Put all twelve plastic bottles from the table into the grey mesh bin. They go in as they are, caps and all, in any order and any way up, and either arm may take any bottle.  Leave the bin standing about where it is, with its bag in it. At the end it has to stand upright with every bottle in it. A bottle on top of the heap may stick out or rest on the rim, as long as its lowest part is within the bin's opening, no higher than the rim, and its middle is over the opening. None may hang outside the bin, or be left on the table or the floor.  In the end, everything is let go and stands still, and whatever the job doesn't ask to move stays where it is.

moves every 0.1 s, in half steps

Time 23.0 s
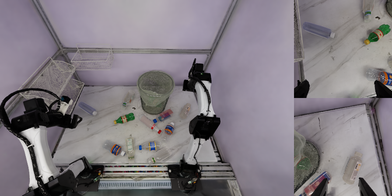C550 R575662400505589545599502484044 L399649337515580558597500476092

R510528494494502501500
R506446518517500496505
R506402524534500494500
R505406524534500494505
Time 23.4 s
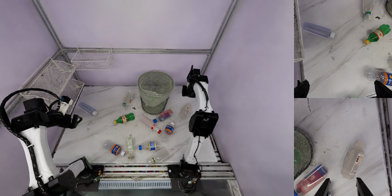C550 R575671399504594535598502483037 L399649337515580558597500476092

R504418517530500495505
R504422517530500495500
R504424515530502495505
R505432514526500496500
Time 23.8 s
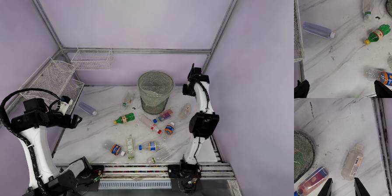C550 R576667400505592540598502483032 L399649337515580558597500476092

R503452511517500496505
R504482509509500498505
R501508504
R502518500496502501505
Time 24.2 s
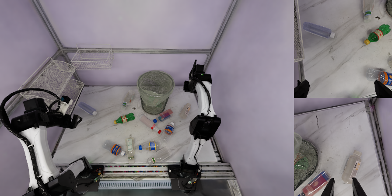C550 R576659401506587549599503483025 L399649337515580558597500476092

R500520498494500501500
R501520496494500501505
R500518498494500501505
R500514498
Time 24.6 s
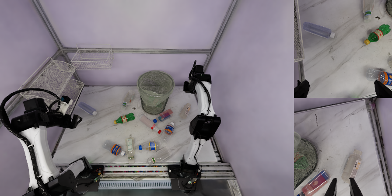C550 R576660401506587548599503483018 L399649337515580558597500476092

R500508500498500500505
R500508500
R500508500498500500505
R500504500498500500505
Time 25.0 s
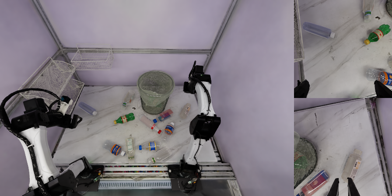C550 R576661401506588547599502483011 L399649337515580558597500476092

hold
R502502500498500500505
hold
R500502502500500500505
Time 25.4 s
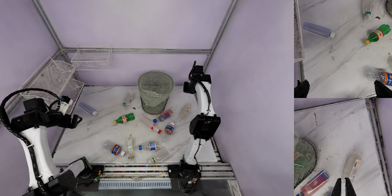C550 R576661401506588547598502483005 L399649337515580558597500476092

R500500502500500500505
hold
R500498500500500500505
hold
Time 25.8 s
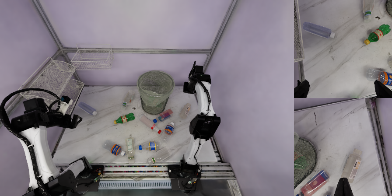C550 R576661401506588547598502483000 L399649337515580558597500476092

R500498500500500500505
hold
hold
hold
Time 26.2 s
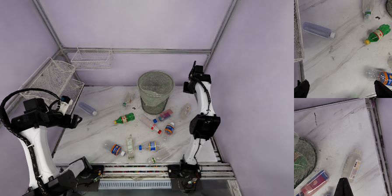C550 R576661401506588547598502483000 L399649337515580558597500476092

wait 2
R516532475479518509540
R531566450461536517540
R535602441445548524540
R536626437434554525540
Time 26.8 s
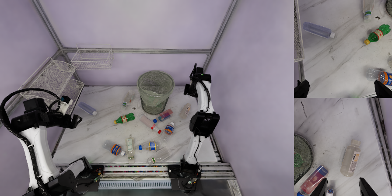C550 R580670397505595531595505469056 L399649337515580558597500476092

R523622450439550522535
R512608458446544518516
R506588468458534512500
R505572481469526509500
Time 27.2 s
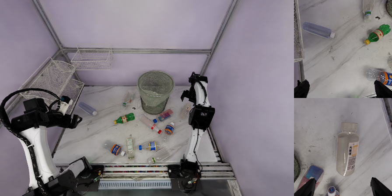C550 R582689394501600504587502451081 L399649337515580558597500476092

R506542485480516505500
R503520486489512503500
R503502486493508502500
R501496486496506501500
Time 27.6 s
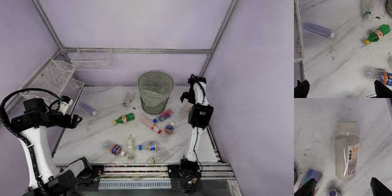C550 R583693394500600500585500448081 L399649337515580558597500476092

R501496488496506501500
R501498486496504501500
R501498488
R502498490
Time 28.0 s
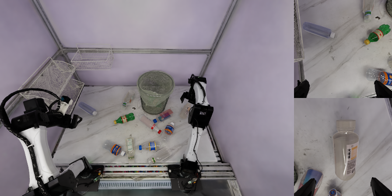C550 R583693393499600499584500446081 L399649337515580558597500476092

R500498492
R499498494
R499498496
R499498498
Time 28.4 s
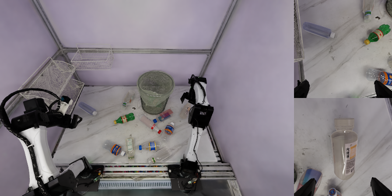C550 R583693392499600498584500446081 L399649337515580558597500476092

R499496498
R498496500
R500494500
R500492502
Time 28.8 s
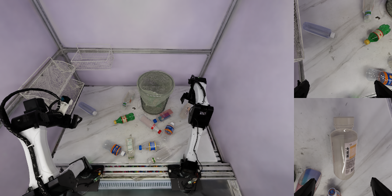C550 R583694392499600497584499446081 L399649337515580558597500476092

R500492502
R510522533520500495500
R521552565535502490500
R517586549527502492500
R512600536517502496500
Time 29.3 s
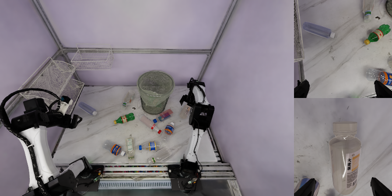C550 R584703393500600502584501446081 L399649337515580558597500476092

R506582510504500499500
R501560494498500500500
R502530500500500500495
R503516505502500499495
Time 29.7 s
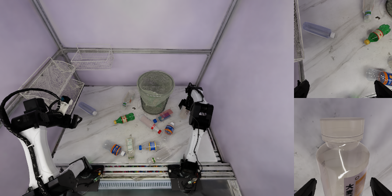C550 R583712391500600499584500446080 L399649337515580558597500476092

R504508509504500499490
R504506507502500499490
R502504507502500499490
R503504505502500499490
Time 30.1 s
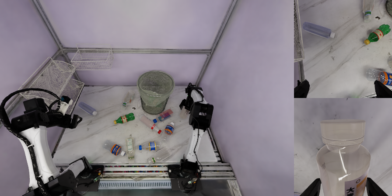C550 R583713392500600500584500446064 L399649337515580558597500476092

R503502505502500500490
R503502503500500500490
R502502500500500500490
R502502500500500500490
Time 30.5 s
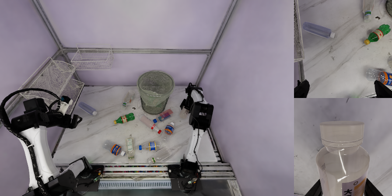C550 R584713392500600501584500446056 L399649337515580558597500476092

R500502502500500500490
R500502500500500500495
R500502500500500500495
R500502500500500500495
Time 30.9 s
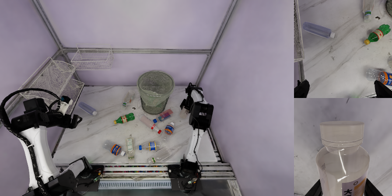C550 R584713392501600501584500446056 L399649337515580558597500476092

R500502500500500500505
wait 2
R495442486496500501500
R491380471493498502500
R490328491511492498500
R491300512531486493500
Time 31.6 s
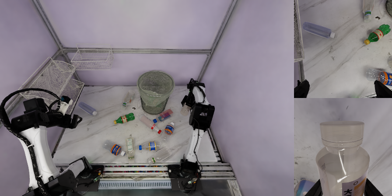C550 R584702393501600502584501446056 L399649337515580558597500476092

R486294525546480489500
R483300537557476485500
R480308540562476484500
R473312543564474483500
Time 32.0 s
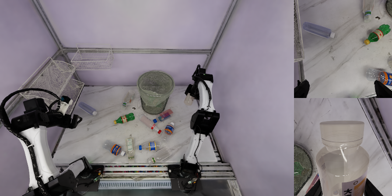C550 R584671397506595529588509453056 L399649337515580558597500476092

R466306547570472482500
R461298548575472481500
R447294547578470484500
R437290546579468486500
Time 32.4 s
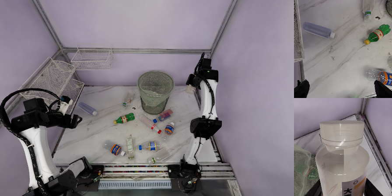C550 R579641403509578562594514469056 L399649337515580558597500476092

R414306547578464494500
R397318549574460500500
R364360543560452506500
R340390539549446510500
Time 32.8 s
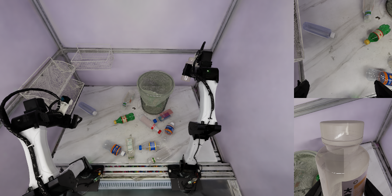C550 R564619408496556583598520491056 L399649337515580558597500476092

R329458533525442506500
R331510527508442502500
R350556525492448498500
R365586529484454496500
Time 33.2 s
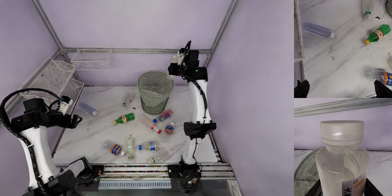C550 R540619410473554580596522518056 L399649337515580558597500476092

R378606526479458495500
R385614517475460494500
R392622513473462493500
R397630508471464491500
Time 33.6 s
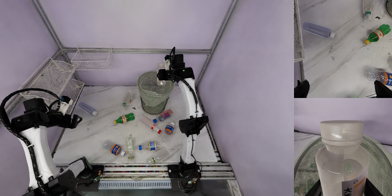C550 R526634412463563568593522530056 L399649337515580558597500476092

R412636505469470490500
R425640502470474489500
R442640502470480487500
R451638500473482485500
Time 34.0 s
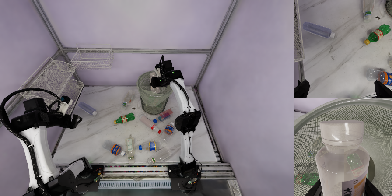C550 R515653411461576552590522537056 L399649337515580558597500476092

R459636498473486485500
R466636498475488484500
R472634497478488482500
R474632498480490483500
